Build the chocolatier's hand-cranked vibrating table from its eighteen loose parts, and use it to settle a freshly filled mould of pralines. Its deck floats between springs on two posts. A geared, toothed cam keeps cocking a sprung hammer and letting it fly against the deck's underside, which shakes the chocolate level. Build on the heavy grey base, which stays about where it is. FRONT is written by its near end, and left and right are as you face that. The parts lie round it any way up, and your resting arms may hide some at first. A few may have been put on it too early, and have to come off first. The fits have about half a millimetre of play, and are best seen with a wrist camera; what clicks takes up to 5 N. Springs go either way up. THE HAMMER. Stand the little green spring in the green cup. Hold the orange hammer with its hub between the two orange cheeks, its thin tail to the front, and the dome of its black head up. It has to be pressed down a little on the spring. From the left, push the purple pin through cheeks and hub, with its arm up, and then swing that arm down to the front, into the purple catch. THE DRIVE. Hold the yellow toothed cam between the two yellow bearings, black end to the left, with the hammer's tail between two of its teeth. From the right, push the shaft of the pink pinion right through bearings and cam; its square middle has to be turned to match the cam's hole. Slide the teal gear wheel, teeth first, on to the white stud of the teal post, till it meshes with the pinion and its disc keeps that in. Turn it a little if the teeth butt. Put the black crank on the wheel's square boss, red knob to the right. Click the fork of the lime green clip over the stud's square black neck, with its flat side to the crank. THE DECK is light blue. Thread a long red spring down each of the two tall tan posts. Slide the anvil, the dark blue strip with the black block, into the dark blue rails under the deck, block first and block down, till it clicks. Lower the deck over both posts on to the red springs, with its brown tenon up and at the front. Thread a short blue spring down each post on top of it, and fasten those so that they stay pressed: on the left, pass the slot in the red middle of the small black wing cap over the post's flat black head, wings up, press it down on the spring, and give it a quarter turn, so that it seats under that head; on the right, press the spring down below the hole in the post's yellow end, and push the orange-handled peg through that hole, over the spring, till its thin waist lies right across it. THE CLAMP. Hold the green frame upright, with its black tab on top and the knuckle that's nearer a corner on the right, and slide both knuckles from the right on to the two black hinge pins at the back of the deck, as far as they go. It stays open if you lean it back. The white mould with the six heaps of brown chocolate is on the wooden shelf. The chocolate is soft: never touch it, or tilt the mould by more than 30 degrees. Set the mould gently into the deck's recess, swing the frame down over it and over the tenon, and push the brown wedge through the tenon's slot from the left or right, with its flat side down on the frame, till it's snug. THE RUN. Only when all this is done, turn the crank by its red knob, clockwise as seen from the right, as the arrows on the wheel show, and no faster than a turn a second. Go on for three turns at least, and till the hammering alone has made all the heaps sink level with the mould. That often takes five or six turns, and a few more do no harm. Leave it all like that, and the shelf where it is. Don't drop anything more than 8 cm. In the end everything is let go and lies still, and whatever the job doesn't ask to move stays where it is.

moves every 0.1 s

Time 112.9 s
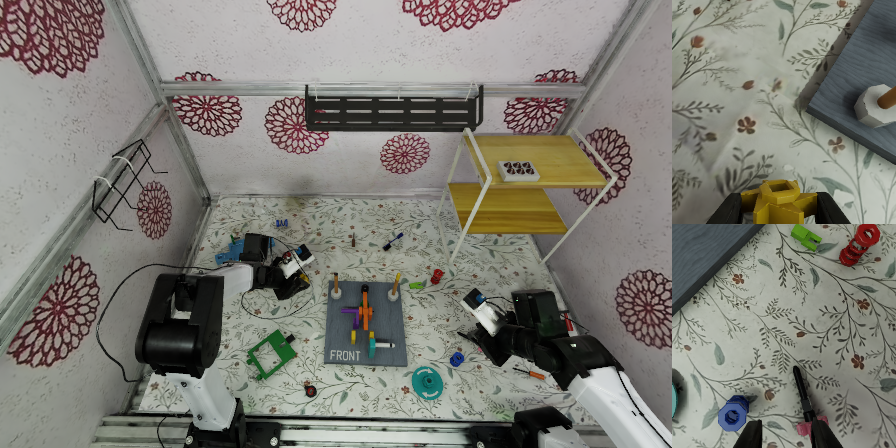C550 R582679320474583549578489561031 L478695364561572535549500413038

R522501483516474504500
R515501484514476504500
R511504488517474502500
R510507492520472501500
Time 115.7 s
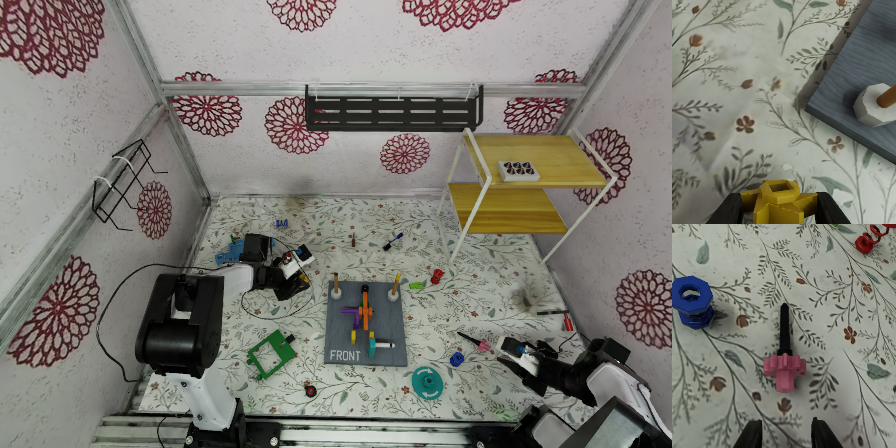C550 R601694313456570557553468579031 L478695364561572534549500413039

hold
R501504505501500499500
R501508510502500497500
R498512513502500497500
R495514514
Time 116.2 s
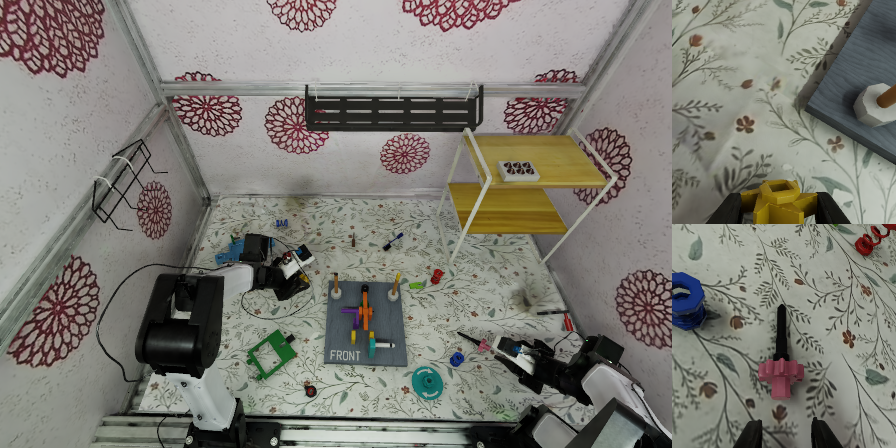C550 R600696315457569558551465579031 L478695364561572534549500413039

R499511511
R501509510499503499500
R502508509499503499500
R499510508498502499500
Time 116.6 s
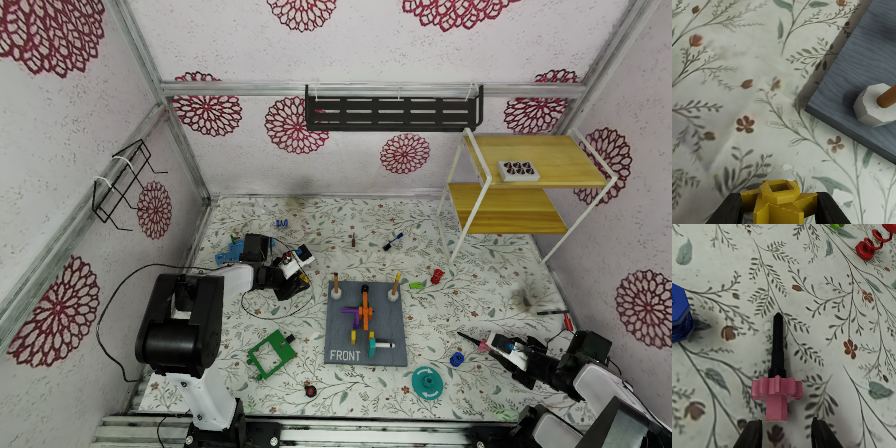C550 R598698317456568559551465578031 L478695364561572534549500413039

R499510506497502499500
R499509504497502499500
R499508502496503500500
R497509500496502501500
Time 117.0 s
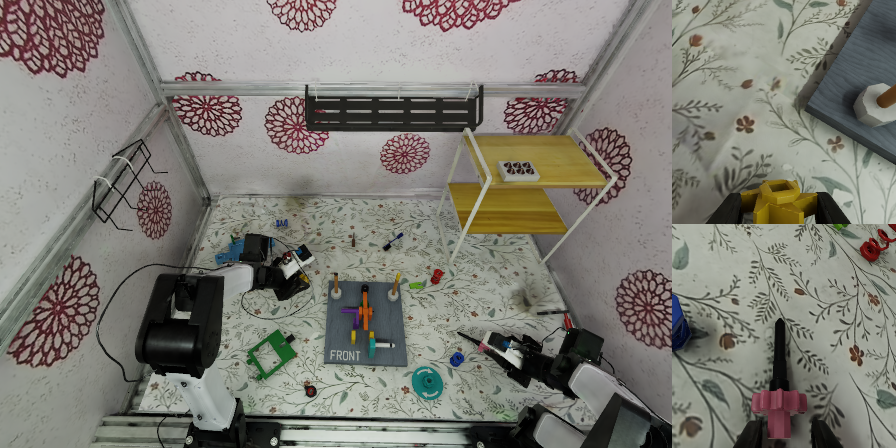C550 R597700318455568559552466578031 L478695364561572534549500413039

R498508499496502500500
R500506499497502499500
R502504500498502498500
R503504501498501498500
